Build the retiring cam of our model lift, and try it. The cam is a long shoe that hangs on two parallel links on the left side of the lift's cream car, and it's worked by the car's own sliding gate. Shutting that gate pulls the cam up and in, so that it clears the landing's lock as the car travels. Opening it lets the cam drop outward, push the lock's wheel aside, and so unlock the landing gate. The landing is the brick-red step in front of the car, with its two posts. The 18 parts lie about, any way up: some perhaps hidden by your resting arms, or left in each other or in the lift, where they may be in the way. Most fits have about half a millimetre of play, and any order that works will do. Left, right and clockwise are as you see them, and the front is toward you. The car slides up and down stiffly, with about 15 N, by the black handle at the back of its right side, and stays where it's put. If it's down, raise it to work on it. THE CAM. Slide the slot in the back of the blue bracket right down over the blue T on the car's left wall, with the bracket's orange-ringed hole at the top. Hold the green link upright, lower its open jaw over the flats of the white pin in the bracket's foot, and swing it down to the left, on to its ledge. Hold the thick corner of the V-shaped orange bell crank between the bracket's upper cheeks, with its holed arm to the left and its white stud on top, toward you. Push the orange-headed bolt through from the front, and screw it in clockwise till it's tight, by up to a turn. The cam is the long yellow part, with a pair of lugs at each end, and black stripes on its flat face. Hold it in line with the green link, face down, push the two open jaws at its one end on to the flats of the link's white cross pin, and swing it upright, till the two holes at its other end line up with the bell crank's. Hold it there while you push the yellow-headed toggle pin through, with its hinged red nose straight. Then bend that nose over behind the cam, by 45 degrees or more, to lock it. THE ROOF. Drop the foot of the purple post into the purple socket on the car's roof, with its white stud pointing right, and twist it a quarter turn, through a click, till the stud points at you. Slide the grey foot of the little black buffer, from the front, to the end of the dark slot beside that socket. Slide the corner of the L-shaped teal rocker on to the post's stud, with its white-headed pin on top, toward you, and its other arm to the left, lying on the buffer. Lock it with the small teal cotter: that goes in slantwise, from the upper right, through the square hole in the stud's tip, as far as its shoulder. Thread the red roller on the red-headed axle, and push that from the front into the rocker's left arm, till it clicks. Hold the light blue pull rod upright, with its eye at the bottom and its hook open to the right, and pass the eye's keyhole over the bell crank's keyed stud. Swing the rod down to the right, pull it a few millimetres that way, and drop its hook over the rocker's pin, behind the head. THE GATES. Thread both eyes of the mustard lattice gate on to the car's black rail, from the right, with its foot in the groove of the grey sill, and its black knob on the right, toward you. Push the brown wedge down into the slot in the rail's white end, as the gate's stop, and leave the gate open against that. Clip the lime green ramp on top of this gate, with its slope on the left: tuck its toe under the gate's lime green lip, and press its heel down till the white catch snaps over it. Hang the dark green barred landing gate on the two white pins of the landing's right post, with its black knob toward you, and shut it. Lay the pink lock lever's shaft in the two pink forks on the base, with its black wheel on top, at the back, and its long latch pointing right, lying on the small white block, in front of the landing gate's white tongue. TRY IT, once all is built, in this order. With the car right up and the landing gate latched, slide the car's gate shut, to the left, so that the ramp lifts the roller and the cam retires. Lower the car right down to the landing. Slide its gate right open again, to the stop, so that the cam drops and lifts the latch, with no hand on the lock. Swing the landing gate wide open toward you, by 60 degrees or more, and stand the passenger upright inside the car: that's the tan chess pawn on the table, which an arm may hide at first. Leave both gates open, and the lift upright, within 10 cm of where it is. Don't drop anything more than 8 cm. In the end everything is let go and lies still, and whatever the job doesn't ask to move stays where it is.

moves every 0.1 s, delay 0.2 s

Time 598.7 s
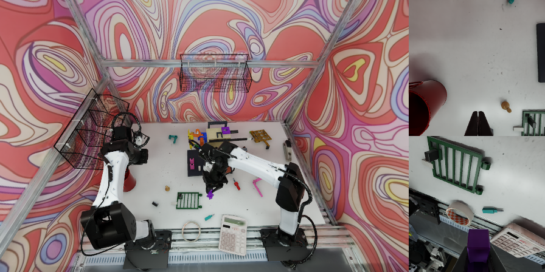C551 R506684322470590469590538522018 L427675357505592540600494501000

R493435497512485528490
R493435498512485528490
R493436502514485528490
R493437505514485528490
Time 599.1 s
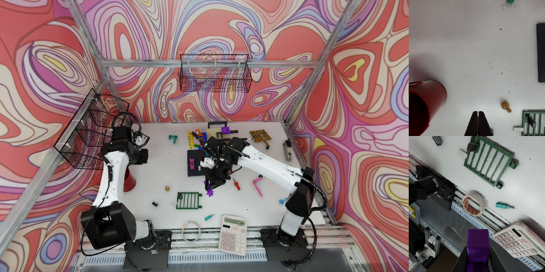C551 R504671320457585470576552538018 L427675357505592540600494501000

R494440508515485528490
R493441510516485528490
R494443516518486528490
R494443521519486529490
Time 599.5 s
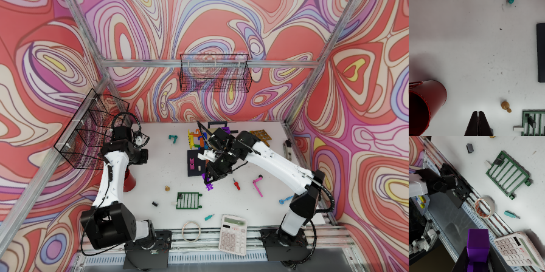C551 R503659323445579473559560553018 L427675357505592540600494501000

R497446529520487529490
R498450536521487528490
R497460529517489523490
R500467530516490520490
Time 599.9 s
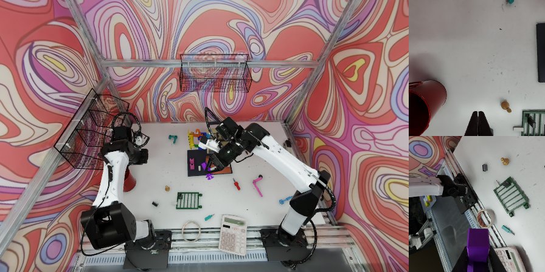C551 R504648332432570478541562567018 L428675357505592540600494501000

R505472532515491518490
R508470536516492519490
R516469537517493519490
R520468533517494518490
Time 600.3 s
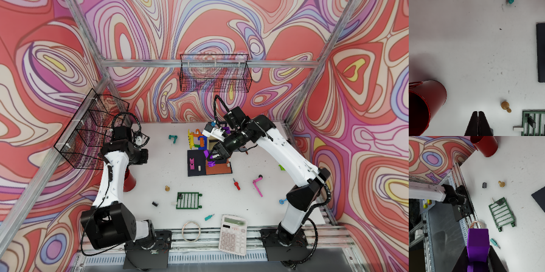C551 R506644343424563482529557577018 L428675357505592540600494501000

R522468529517493517490
R514471519514493514490
R516472518515493514490
R520473519516493514490
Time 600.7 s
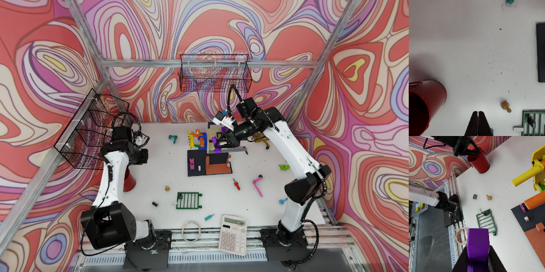C551 R514639355418556490523549584018 L428675357505592540600494501000

R523472520517494515490
R524473528519493516490
R521476530521492517490
R512479522518492515490
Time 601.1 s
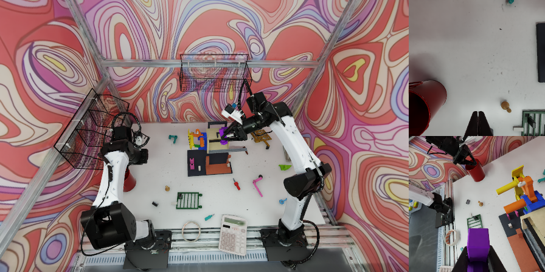C551 R522635363414551494517539591018 L428675357505592540600494501000

R507488523518491514490
R504491528520490515490
R502490527519490514490
R499498530518490514490
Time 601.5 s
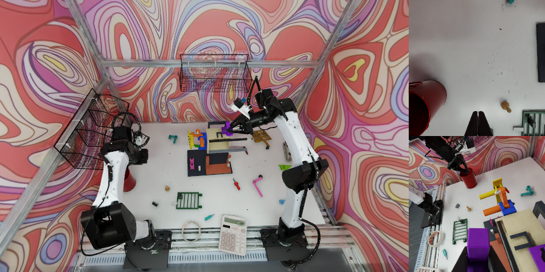C551 R526635372410543496508526596018 L428675357505592540600494501000

R500501531518491514490
R499500525516492513490
R498499523516493513490
R498496520516494512490
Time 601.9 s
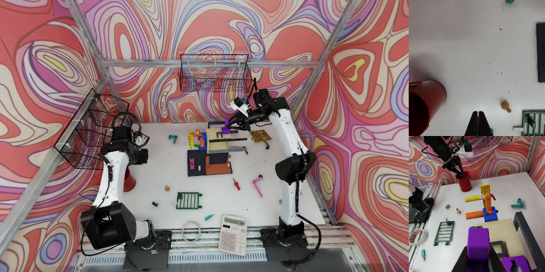C551 R526642383407537494500514599018 L428675357505592540600494501000

R499493517515494512490
R502493515511495510490
R505493513509496509490
R507493508505497507490
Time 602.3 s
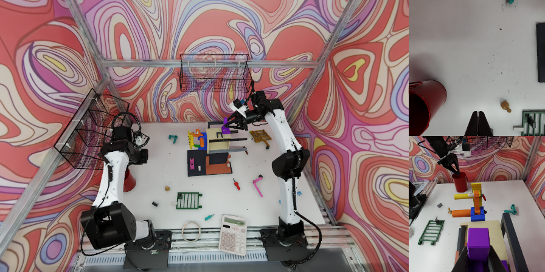C551 R525645389406533494495504600018 L428675357505592540600494501000

R506491502503498507490
R505490500502498506490
R505490500501498506490
R506492503501499506490
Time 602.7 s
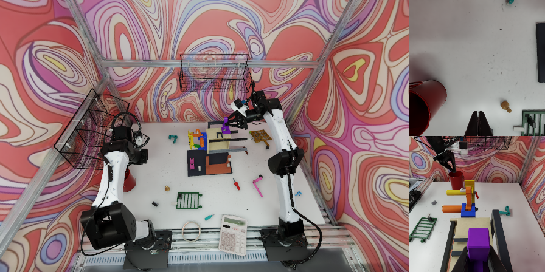C551 R526647392405532494494500600018 L428675357505592540600494501000

R508493505501499506490
R508494504500499506490
R506491502501498506490
R503489500501498506490
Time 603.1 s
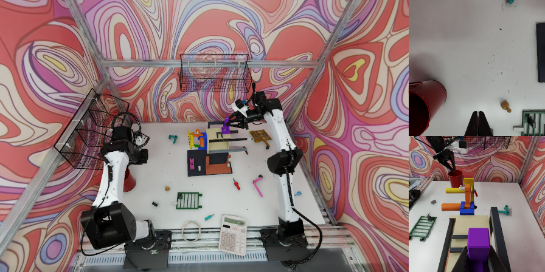C551 R528649393405532495494500600018 L428675357505592540600494501000

R501487498501498506490
R501487499501498506490
R501487499501498506490
R501488499501498506490
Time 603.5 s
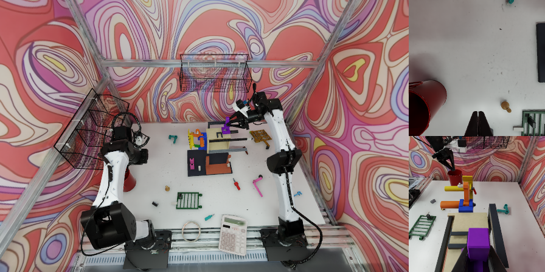C551 R528649393405532494494500600018 L428675357505592540600494501000

R502490500501498505490
R502493500500499503490
R501496501
R500499500
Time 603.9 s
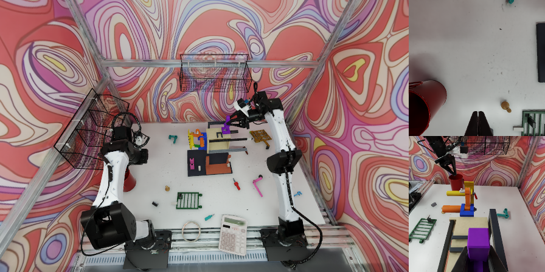C551 R529646393404527494493498600018 L428675357505592540600494501000

hold
hold
hold
R498502498498500500490
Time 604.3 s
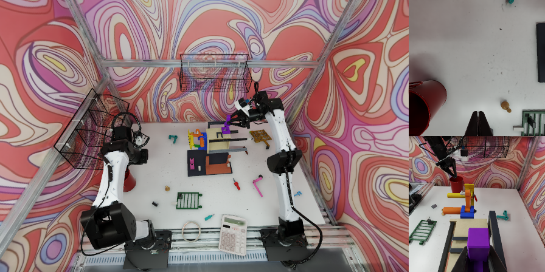C551 R529646393404526494493498600018 L428675357505592540600494501000

R496503496497500502490
R496507496
R498510497
R500504497
R500490497510502499490
R500492498509502497490
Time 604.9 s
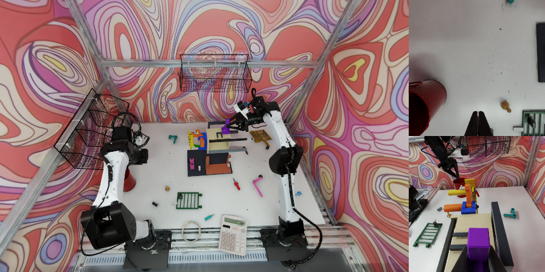C551 R528652393403521491492507599018 L428675357505592540600494501000

R501496498507502497490
R501496497506502497490
R501493497506502497490
R501489497507502497490
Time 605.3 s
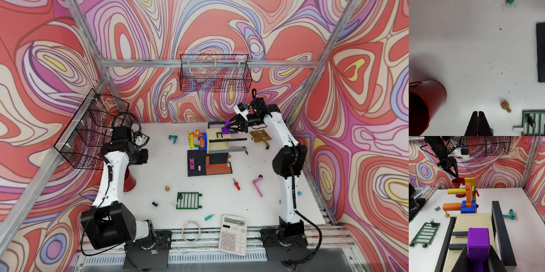C551 R528654393403521491492506599018 L428675357505592540600494501000

R501488498507502497490
R501488497507501497490
R502488497507501497490
R502488497507501497490
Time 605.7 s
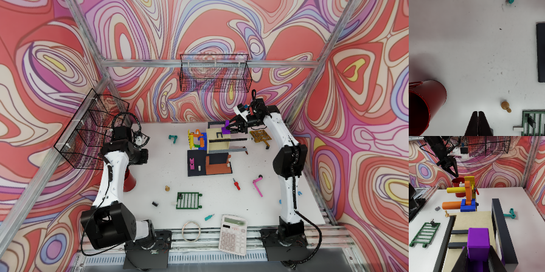C551 R528654393403522491493506600018 L428675357505592540600494501000

R502489498506501498490
R501490498505500499490
R501493498
R500498498
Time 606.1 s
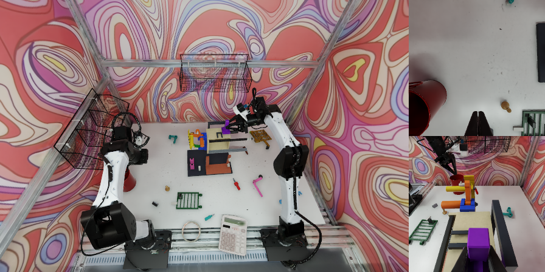C551 R528652392403525494494500600018 L428675357505592540600494501000

R500503499
R500505499496500500490
R500505500497500500490
R500504500
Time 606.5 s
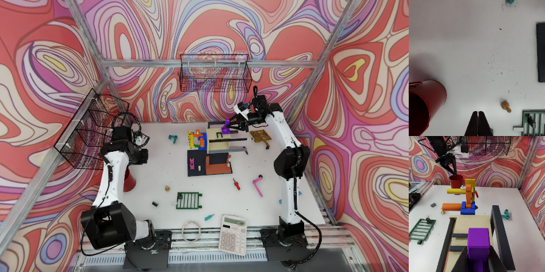C551 R528650392403525494493498600018 L428675357505592540600494501000

R499505500
R499504501
R500504501
R500502501
R500502501
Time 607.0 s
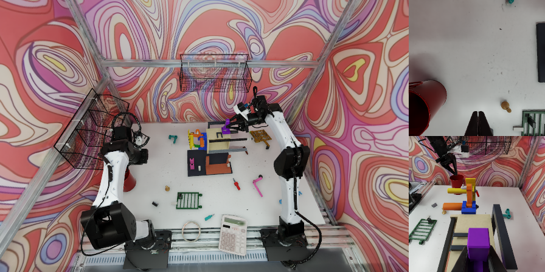C551 R528651392403525494493499600018 L428675357505592540600494501000

R499505502
R499507503499500502490
R499507503
R499503502
R499497500
R500494500
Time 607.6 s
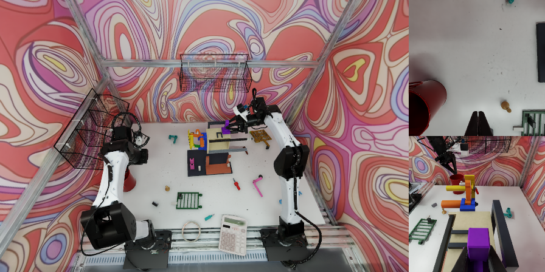C551 R528654392403524493493501600018 L428675357505592540600494501000

R500494500
R500493500
R500493500
R500494500
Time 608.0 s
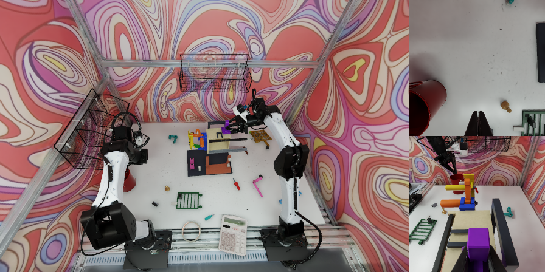C551 R528654392403524493493502600018 L428675357505592540600494501000

R500494500
R499494499
R500494500
R500495500
R500496500
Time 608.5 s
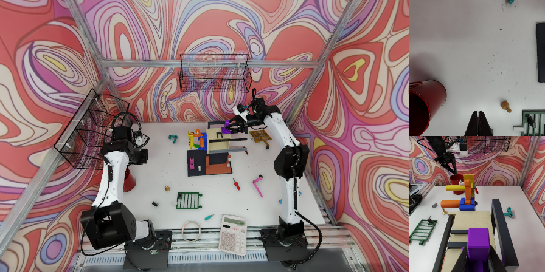C551 R528654392403524493493502600018 L428675357505592540600494501000

R500496500
R500497500
R500497500
R500498500
R500498500
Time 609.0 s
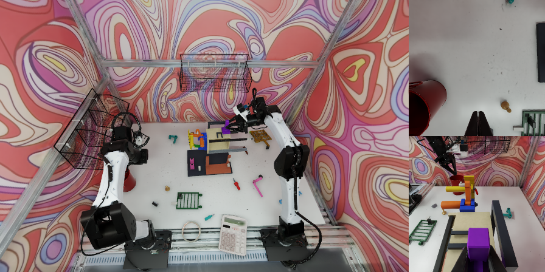C551 R528653392403524493493502600018 L428675357505592540600494501000

R500498500
R500498500
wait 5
R499503500
R499506499
R499506499
R500510500500500499490
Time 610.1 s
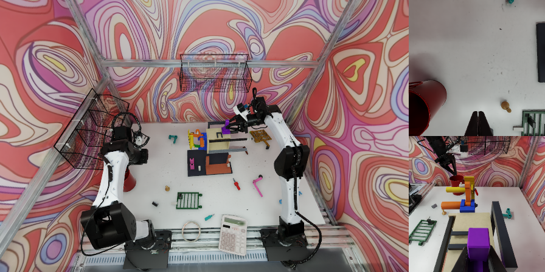C551 R528652392403523493493500600018 L428675357505592540600494501000

R501517499497500498490
R501520498494500497490
R501520497493500497490
R501517497493501497490
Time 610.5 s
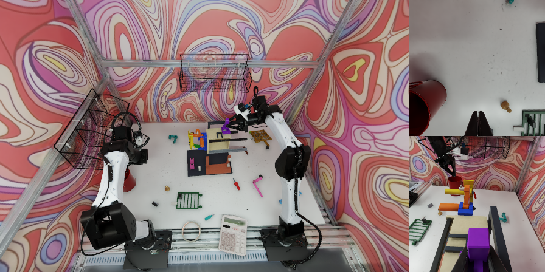C551 R528651393403522494493493600018 L428675357505592540600494501000

R501518497492501497490
R501517497491501497490
R501515498492501497490
R501515498492501497490
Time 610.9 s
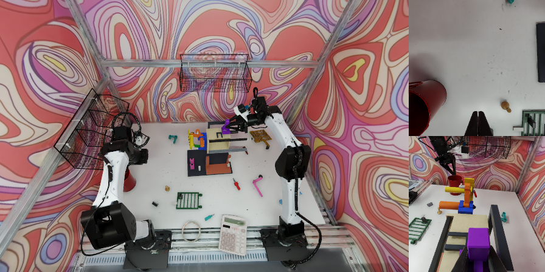C551 R528652393403522494492492599018 L428675357505592540600494501000

R501515498493501497490
R501514500493501496490
R501514501494501496490
R500511502496501497490
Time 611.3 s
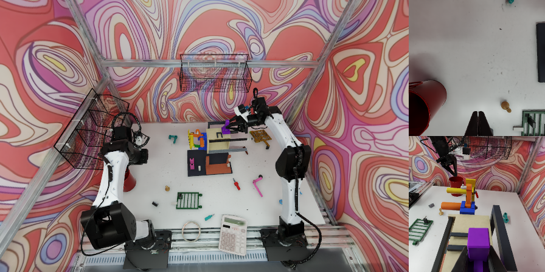C551 R528653392403522494492495600018 L428675357505592540600494501000

R500510502496501498490
R500510502496501498490
R500508502497500499490
R500508502497500499490
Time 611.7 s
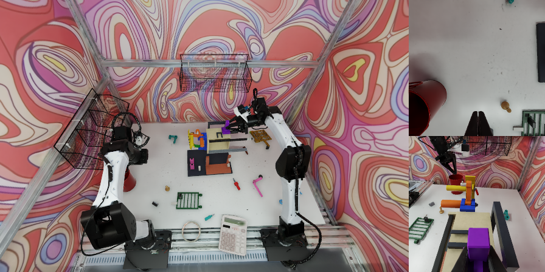C551 R528653392403524494493496600018 L428675357505592540600494501000

R500506501
R500502501
hold
hold
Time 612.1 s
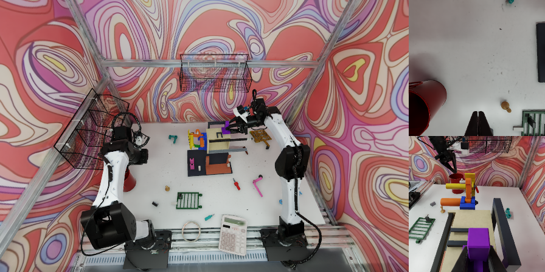C551 R528655392403524493493498600018 L428675357505592540600494501000

hold
hold
hold
hold
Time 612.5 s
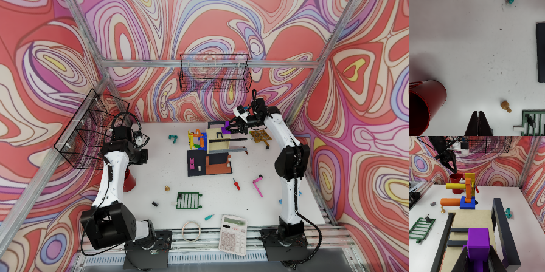C551 R528655392403524493493499600018 L428675357505592540600494501000

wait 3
R499503500500505499490
R499505500500510499490
R499504500501515498490
R499504501496518496490
R499504502493519497490
R499504501492520498490
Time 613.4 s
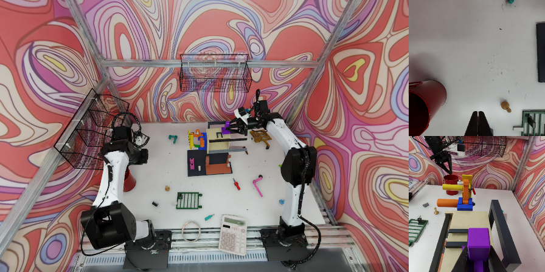C551 R528655392402522503501491600018 L428675357505592540600494501000

R499503501492522498490
R499503501492523498490
R499503500491518498490
R499503499492513498490
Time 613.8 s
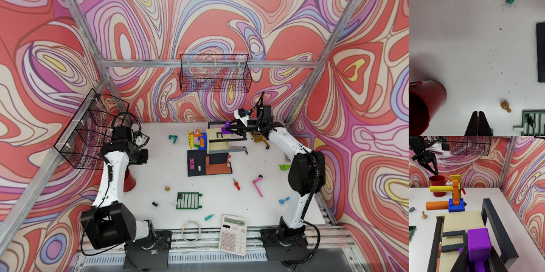C551 R528655392404521518517492598020 L428675357505592540600494501000

R499503498493509498490
R499503498494508498490
R499503498494508498490
R499503498494508497490
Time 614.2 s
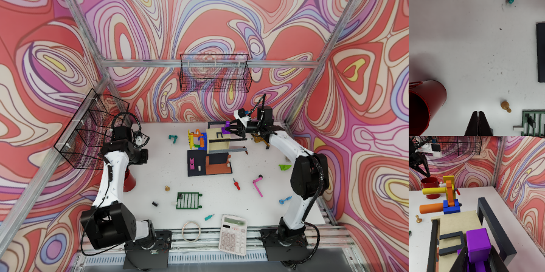C551 R528655393405521522521494598021 L428675357505592540600494501000

R499503498494508497490
R499503498494508497490
R499503498494508497490
R499503498494508497490
R499503498494508497490
R499503498494508497490
R499503498494508497490
R498505500492511497490
R498506501490515496490
R498506502490519496490
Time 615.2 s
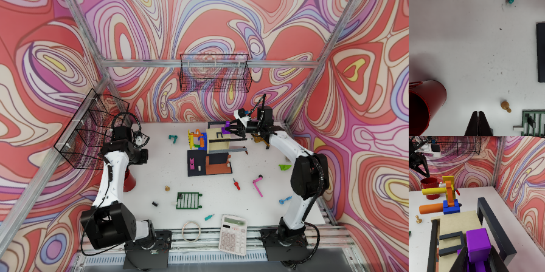C551 R528655393405521522521494598021 L428675357505592540600494501000

R498506502491522497490
R499506502491526497490
R498505504491529497490
R498504506491531498490
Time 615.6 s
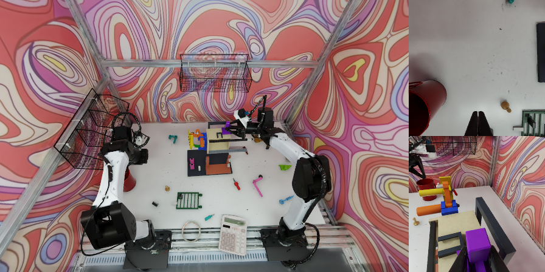C551 R528655392406521527527495596022 L428675357505592540600494501000

R497504509492534498490
R497504512493536498490
R498504516494538498490
R499503521496539499490
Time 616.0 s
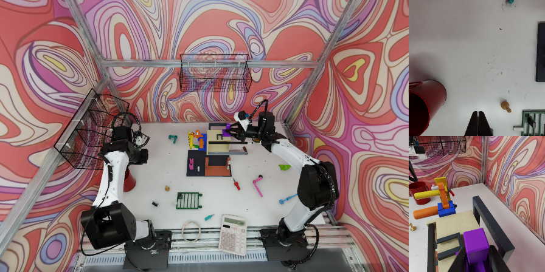C551 R528655389410523537538500592023 L428675357505592540600494501000

R502503529499542499490
R505501528501538501482
R503500523502534502482
R501500518503531503482
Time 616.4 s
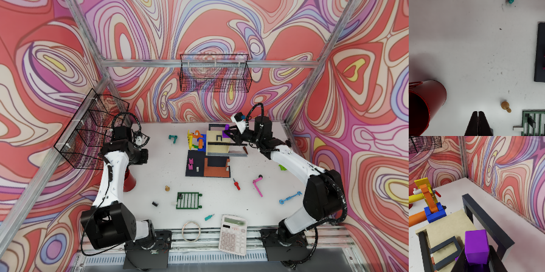C551 R528656389426530560564503577018 L428675357505592540600494501000

R500500514503529503490
R500500512503527503490
R500501511504525503490
R500501510504524503490
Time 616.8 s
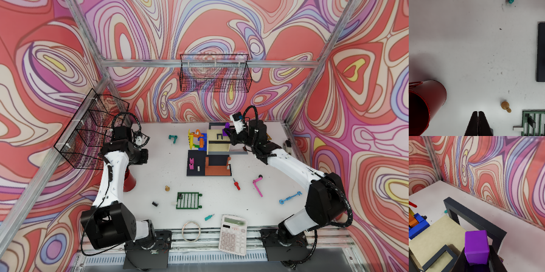C551 R528656392445531577582503557018 L428675357505592540600494501000

R500502509504523503490
R499502508504522504490
R499501509503521504490
R499502509503521504490
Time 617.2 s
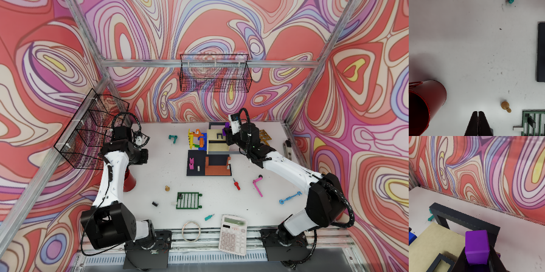C551 R529656392464531588593501538018 L428675357505592540600494501000

R500502510503520504490
R500502510503520504490
R499502509502519504490
R497502508502518504490
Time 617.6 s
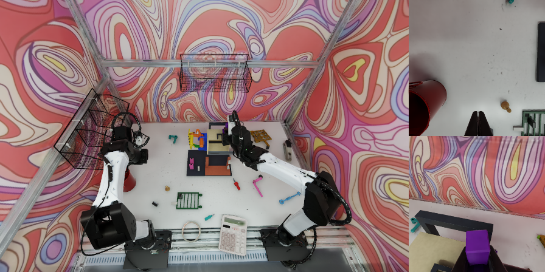C551 R529656392484529594599499517018 L428675357505592540600494501000

R496503508502517505490
R496503508502517505490
R496503508501517506490
R496503508501511506490
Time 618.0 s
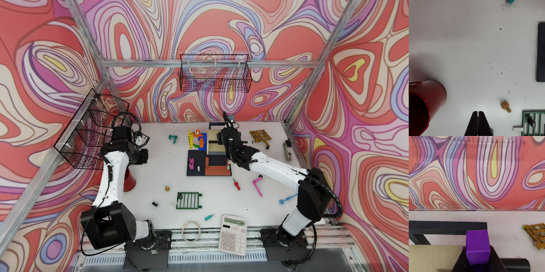C551 R530656392505528596600498495018 L428675357505592540600494501000

R495503507502506507490
R494503507503503507490
R493503508503502507490
R493502508503501507490
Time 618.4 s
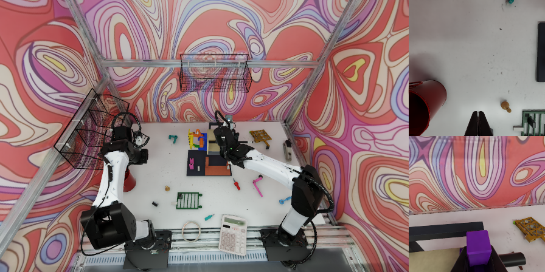C551 R530656392514530595599496487019 L428675357505592540600494501000

R493502509503501507490
R493503509503500507490
R493502509503500507490
R493502509504500507490
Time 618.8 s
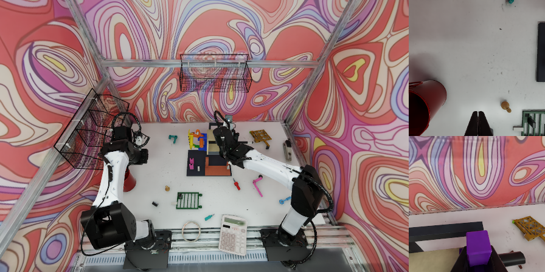C551 R530656392514530594599496486019 L428675357505592540600494501000

R493502509504500507490
R493502509504500507490
R493502509504500507490
R493502509503500507490
R494501510502498506490
R495501510500495505490
R495500510498493504490
R497499510496491502490
R497499510497491502490
R496499509498492502490
R496499508499493502490
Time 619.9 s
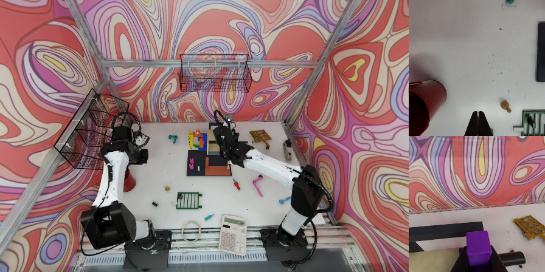C551 R530656392513532594599496488019 L428675357505592540600494501000

R497499509499494502490
R497499509499494502490
R497499509499494502490
R497499509500494502490
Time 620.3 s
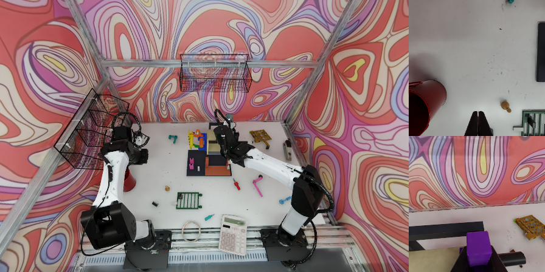C551 R530656392512533594599496489019 L428675357505592540600494501000

R497499509500494502490
R497499508500494502490
R497499508500494502490
R497499509500494502490
R497499509500494502490
R497499509500494502490
R497499509500494502514
R497499509500494502514
R497499509500495503512
